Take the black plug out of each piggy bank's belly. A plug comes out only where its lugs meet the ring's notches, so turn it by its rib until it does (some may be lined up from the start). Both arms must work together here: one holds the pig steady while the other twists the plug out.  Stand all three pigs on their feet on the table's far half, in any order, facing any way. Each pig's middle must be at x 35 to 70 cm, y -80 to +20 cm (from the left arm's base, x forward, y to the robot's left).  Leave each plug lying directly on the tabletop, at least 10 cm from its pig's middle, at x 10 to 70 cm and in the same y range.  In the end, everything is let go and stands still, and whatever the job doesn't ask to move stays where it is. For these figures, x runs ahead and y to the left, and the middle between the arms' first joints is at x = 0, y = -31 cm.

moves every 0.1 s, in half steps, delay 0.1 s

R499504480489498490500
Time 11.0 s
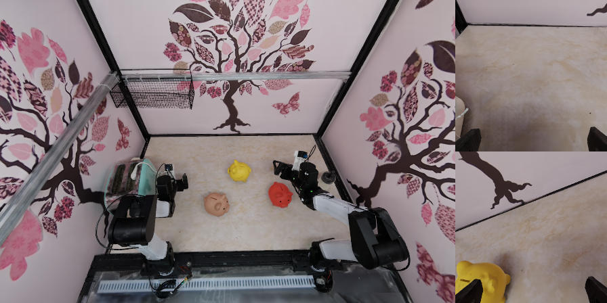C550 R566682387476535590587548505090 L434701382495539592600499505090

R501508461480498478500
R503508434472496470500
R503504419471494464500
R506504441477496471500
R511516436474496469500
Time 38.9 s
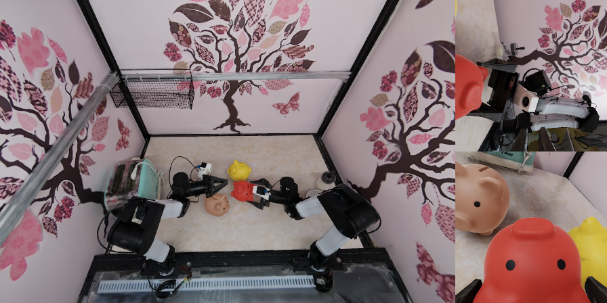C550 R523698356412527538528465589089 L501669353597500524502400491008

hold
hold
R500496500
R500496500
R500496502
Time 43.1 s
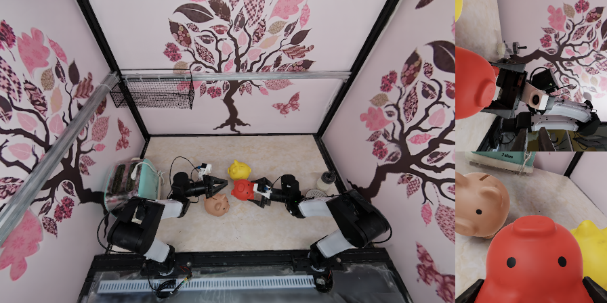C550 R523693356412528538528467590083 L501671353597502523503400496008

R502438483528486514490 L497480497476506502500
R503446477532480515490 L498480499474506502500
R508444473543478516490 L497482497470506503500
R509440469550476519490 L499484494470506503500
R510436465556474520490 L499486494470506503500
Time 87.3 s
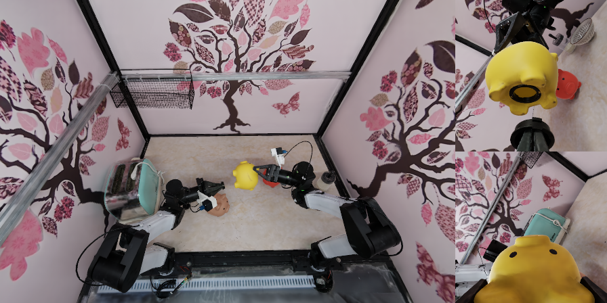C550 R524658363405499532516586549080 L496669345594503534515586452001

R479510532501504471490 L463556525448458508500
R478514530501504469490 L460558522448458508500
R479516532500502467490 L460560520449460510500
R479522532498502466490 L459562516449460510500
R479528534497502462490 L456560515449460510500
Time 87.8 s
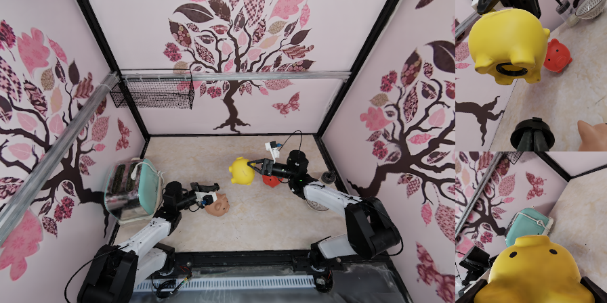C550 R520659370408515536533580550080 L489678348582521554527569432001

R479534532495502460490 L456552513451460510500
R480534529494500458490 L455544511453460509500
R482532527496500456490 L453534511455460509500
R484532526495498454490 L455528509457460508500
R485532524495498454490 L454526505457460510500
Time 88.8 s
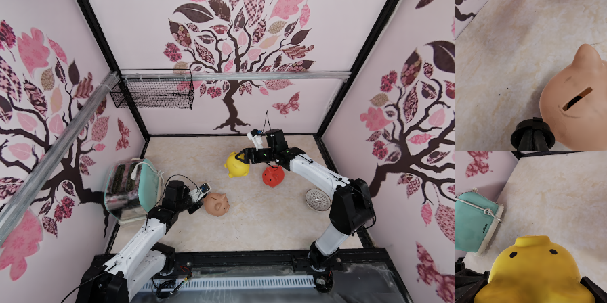C550 R513667385427556539568556548080 L473692348550562561555532423001

R496536511493494452490 L462528486458462512500
R498536511493494452490 L465530484458462512500
R500534510493494452490 L467530481460462512500
R502536508493492454490 L470534478460462512500
R503538505493492454490 L470534478460462512500
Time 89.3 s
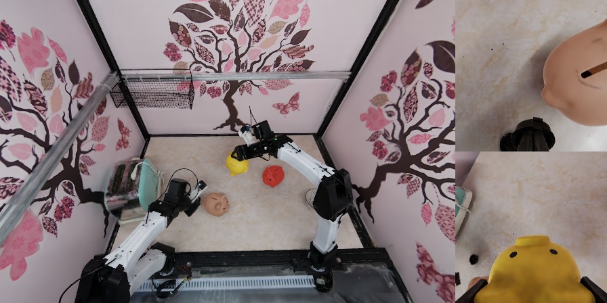C550 R511672392446575538581533549080 L465700344530582549573514433001

R505542503494492456490 L472534476460462512500
R505542503492494457490 L471532474460462512500
R506544501492494459490 L468532471462462511500
R508544500493494461490 L468532469462464513500
R510548498494494465490 L465530467462464513500
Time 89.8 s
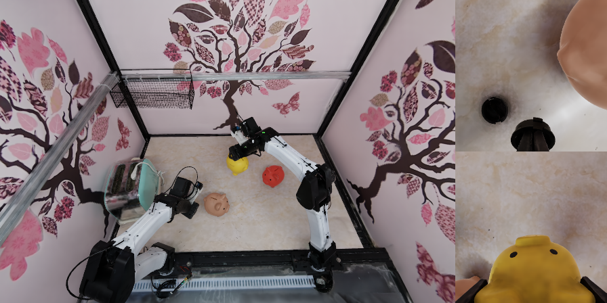C550 R510677396463585537585515551080 L460708338516593532585503447001

R510550498494494466490 L465528467460464514500
R508552498493494471490 L463528468462464513500
R506554499494494473490 L463528466462464513500
R506558499493494479490 L468526471468470512500
R505556495494494483490 L474522477474476510500
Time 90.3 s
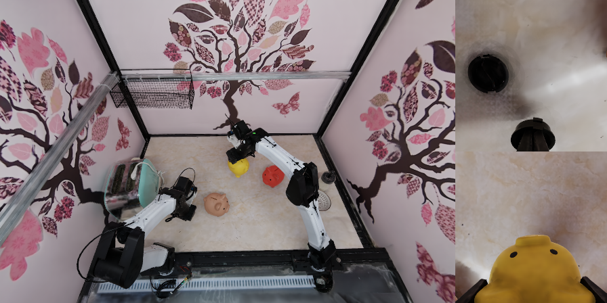C550 R510688398478590536585500552080 L453716330505600508595498469001

R504546493495496487490 L482516486481482509500
R502544491494496491490 L488512495489490507500
R500544492494496493490 L492510500493494506500
R498544492493496496490 L494510501497498505500
R498542492493496496490 L494512501
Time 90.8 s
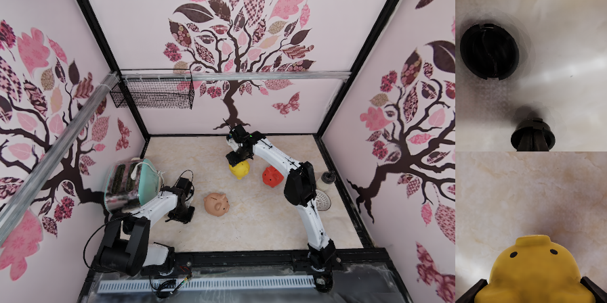C550 R511693398482591536585496553080 L452719328502600501597498477001

R498538490493496497490 L494512501
R498538490493496497490 L494516499
R499538488493496497490 L493516497495500505500
R498528490495496497490 L493516497495500505500
R498520490495496497490 L494512499
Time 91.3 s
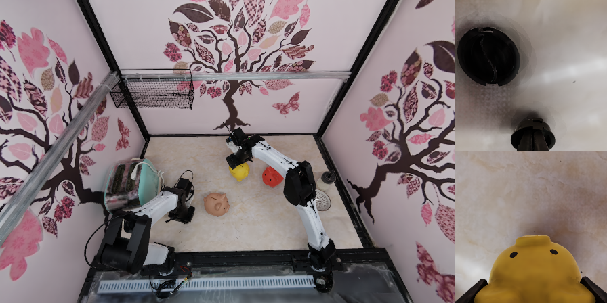C550 R511698399482592536585496553080 L452720329502600502597498477001

R498512490495496497490 L493508497
R500512490495496497490 L493506497
R499514488493496497490 L493506497
R499514488493496497490 L493506497
R499514488493496497490 L495506497
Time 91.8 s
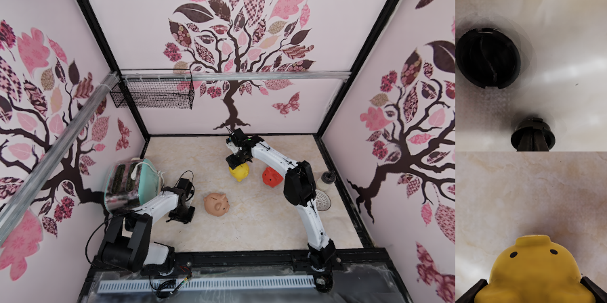C550 R511698399482591537585495553080 L451721329502600501597498477001

R499512488493496497490 L496504499
R502510489494498499490 L498504499
R502506491 L498504499
R501500496 L498504499
L498504499
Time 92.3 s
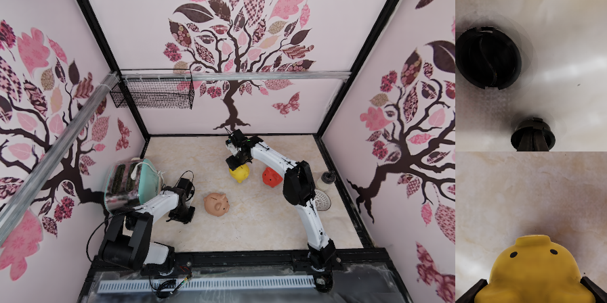C550 R511700398483592535584495554080 L451721329501600500597499477001

L498504499
L498502499
L498504499
L498504499
L498504499
L498504499
L498504499
R498496500 L498504499
R498496500502500500514 L498504499500502502514
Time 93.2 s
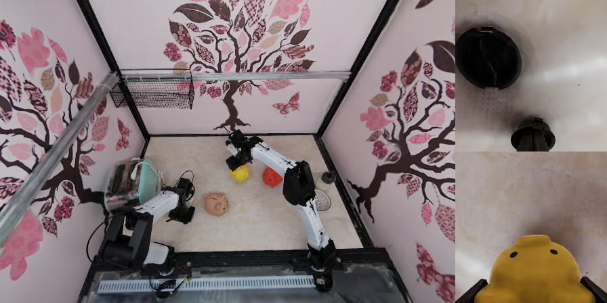C550 R511700397482593533584496555080 L451721329501600500597499477001

R500496502502500500511 L498504499500502502508
R500496502502500500510 L498502499500502500505
R500496502
hold
R500496502
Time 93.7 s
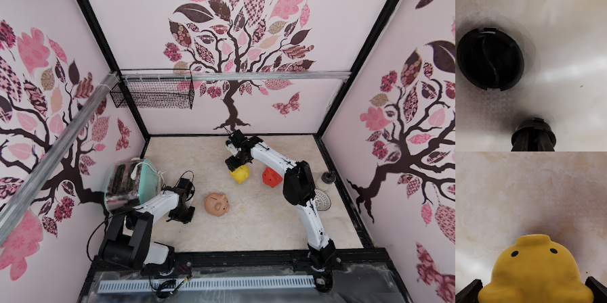C550 R511700397482593533584496555089 L451721329501600500597499477007

R500496502
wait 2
R503482497
R506466490
R512444483 L499474496
R517420477 L499448496
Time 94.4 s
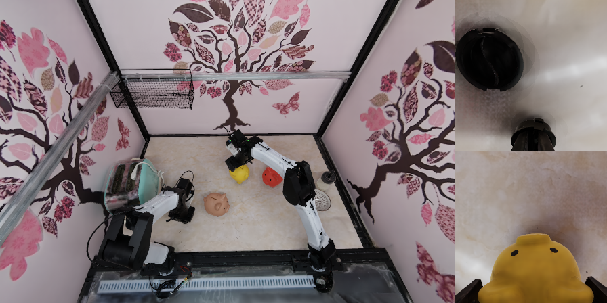C550 R511700396483593533584496555089 L451721329501600500597499476007

R517408475 L501424498
R515408478 L503404505
R514422480 L511414512502510500500
R514438480 L516432506500522498500
R512450483 L526450506498538499500
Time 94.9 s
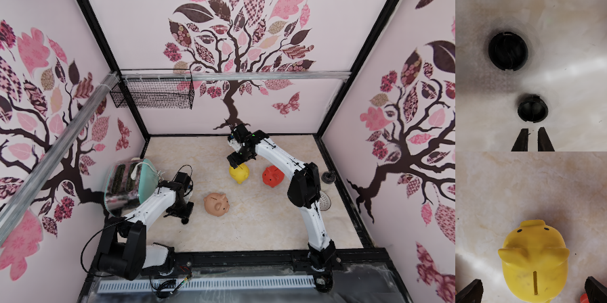C550 R513688393482592534584496555089 L451710330501600502597499475007

R511454485 L536458512499548496500
R507456488 L545460518499554494500
R506458490 L550464519501556494500
R504462493 L552462519501558494500
R503464495 L553462516502560491500
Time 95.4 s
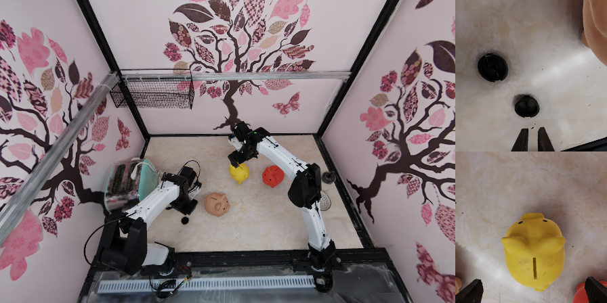C550 R514684392483593532584496555089 L456705333501600500586499449007

R501466498 L553460516500558490500
R501470498 L555460514500558490500
R500478500 L556460511500558490500
R500482500 L556460509500556490500
R499484502 L556460509499556488500
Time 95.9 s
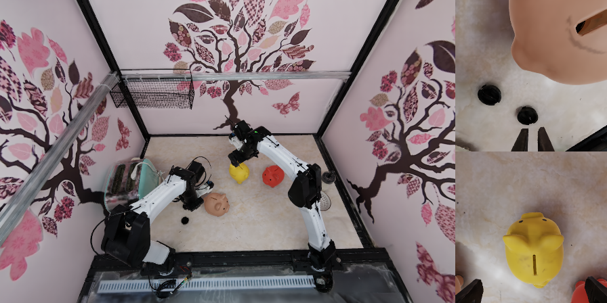C550 R515683392483593533584496555089 L465700336503600500560498420007

R497486503 L556460509499556488500
R495488505 L557460507499556488500
R496492507 L557458505499556488500
R494496508 L559458505499556488500
R494502510 L559458505499556488500
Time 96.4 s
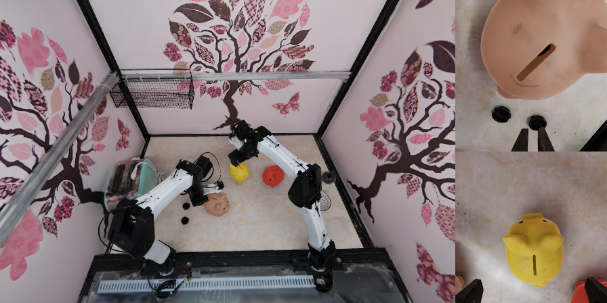C550 R514682392483593533584496555089 L472695338506600499531498405007

R492504510 L560460502499556488500
R491508513 L560460500499558488500
R491510513 L559460498499558486500
R491512514 L559460496499554486500
R491514513 L548466493497542488500
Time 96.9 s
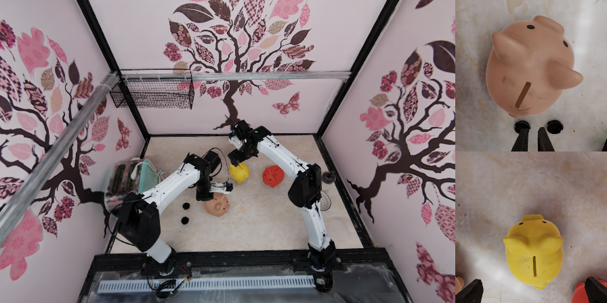C550 R514682392482592534584496555089 L480690340508600498502498400007

R491516513 L543470492498538490500
R491518513 L541472490496534491500
R491520513 L541472492496532491500
R491518513 L539472491497528488500
R493518512 L537474489496528491500
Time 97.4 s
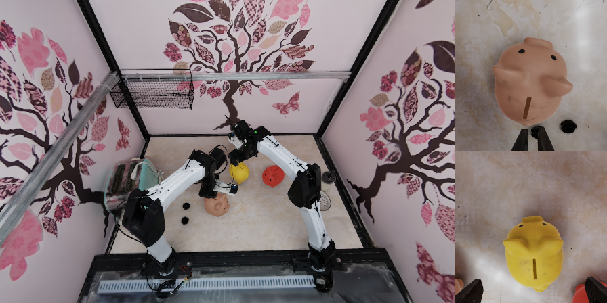C550 R514683393482592534584496555089 L485688341509600497479499402007

R493516512 L534474488496528491500
R492516510 L537474491496530491500
R492516510 L535476490496528491500
R492516510 L530478487496522491500
R494514510 L525480486496514491500
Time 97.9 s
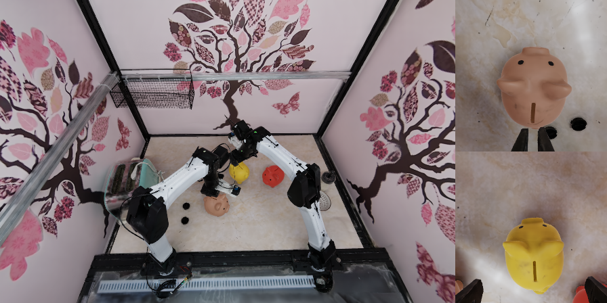C550 R513683393482592534584496555089 L487686342509599496466499406007

R495508505 L521482485494508493500
R497500503 L521482487494506493500
R499496502 L522482489496504491500
L522482489496504491500
L518486490496502493500
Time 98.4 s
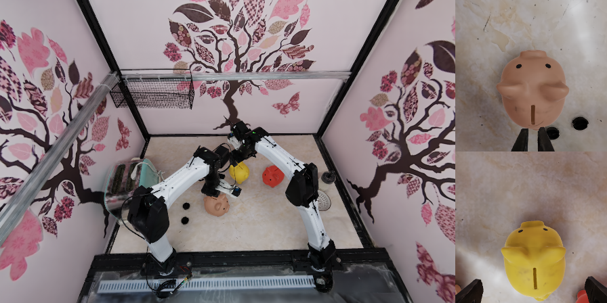C550 R513685394482592534584496555089 L488685341510599494462499407007

L511490493
L505496495
hold
hold
hold
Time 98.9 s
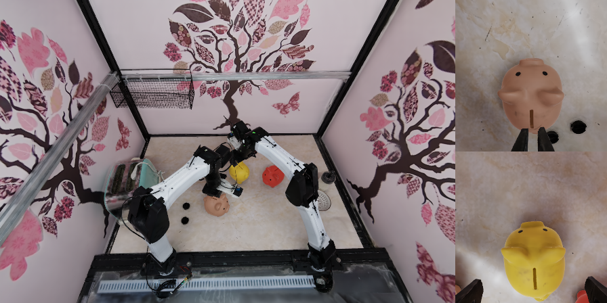C550 R513685394482592534584496555089 L490684340513599493461498408007

hold
L500510502500500500540
L502520501500500500540
L502530501500502500540
L504538501500502500540
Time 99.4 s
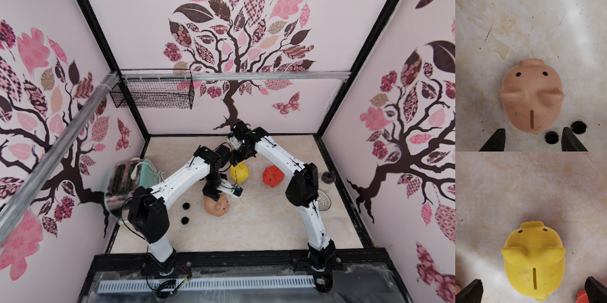C550 R513685394482592534584496555089 L490684340513599493461498408051

L505540503500502500534
L507540504502502500514
L507540504
L507540504
L507540504
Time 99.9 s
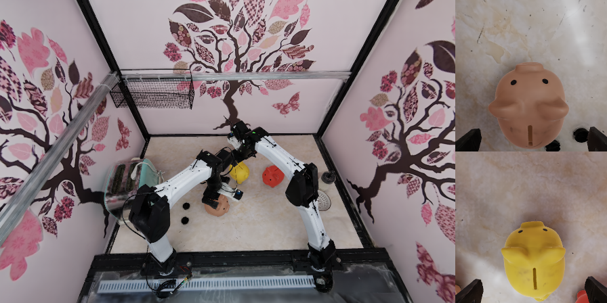C550 R513685394482592534584496555089 L491691339512599492460497408089

L507540504
L507538503
L507534504
L505530505
L505528503
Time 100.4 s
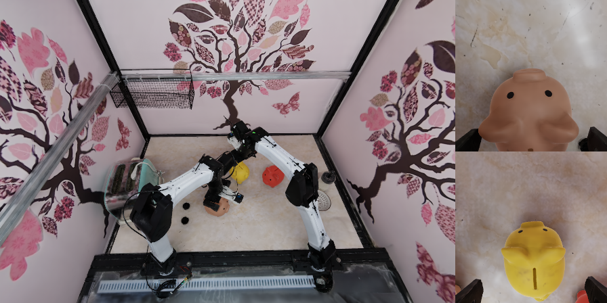C550 R513685394482592534584496555089 L492696339512599492459497409089

L502528501
L502530501
L502524501
L502518501
L500512502
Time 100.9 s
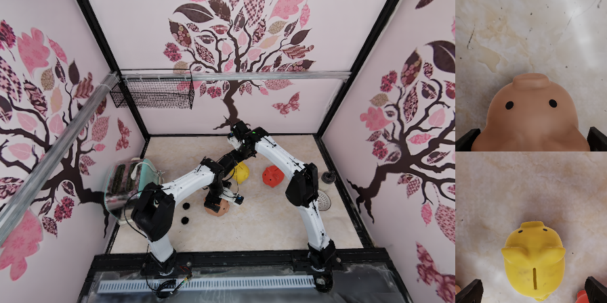C550 R513685394482592534584496555089 L492700339513599492459498409089

L500510500
L498510500
L498508500
L498506500
L498504500
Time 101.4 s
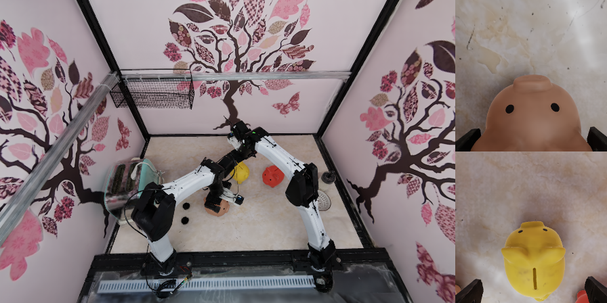C550 R513685394482592534584496555089 L492701339513599493460498408089

hold
hold
hold
L498500500500500500460
L498500500500500500460
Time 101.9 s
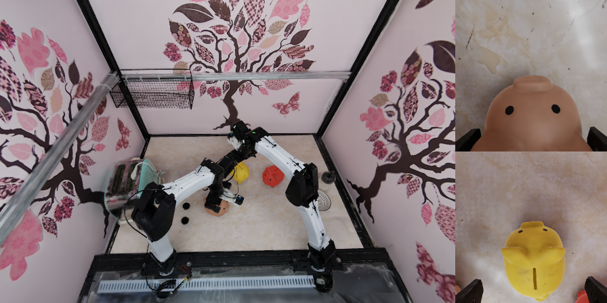C550 R513685394482592534584496555089 L492701339513599493460498408086

L498500500500500500460
L500500500500500500460
L500500500500500500460
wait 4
L500486500
L500472500
L500472500
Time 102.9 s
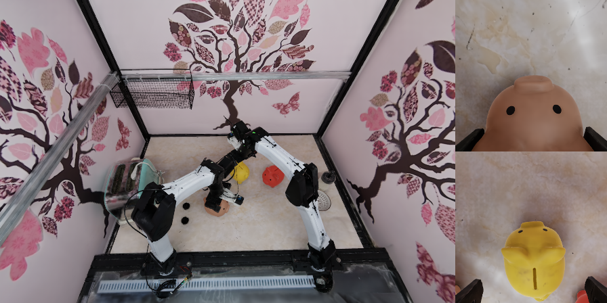C550 R513685394482592534584496555089 L492701339513599492460498408082

L500474502
L502478501
L502482501
L503482503
L503482505
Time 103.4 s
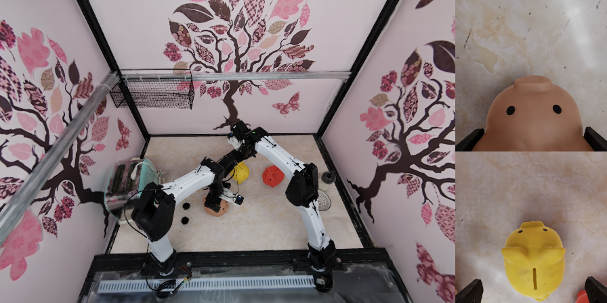C550 R513685394482592534584496555089 L492700338512599491460497408082

L503482505
L502488501
L500492500
L500496498
L500496500
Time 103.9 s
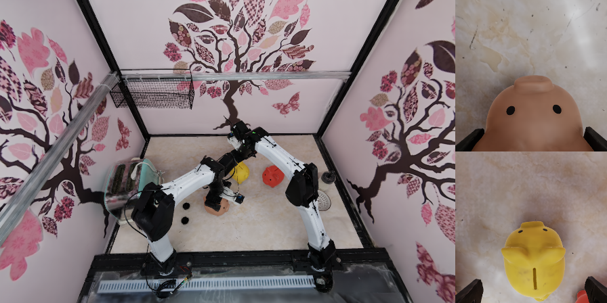C550 R513685394482592534584496555089 L492698339512599492460497408082

L500496500
L500496502
L500496500
hold
hold
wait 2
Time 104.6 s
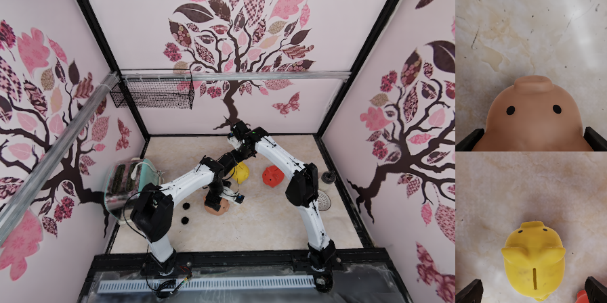C550 R513685394482592534584496555089 L492698339513599493460498408082

hold
R503498493499502513460 L500476500
R505498488495502524460 L500452500
R510490481496502536460 L506438501498494490490
R505460486503504547460 L510440498493488481490
R505442488509506553468 L514454490487480470490
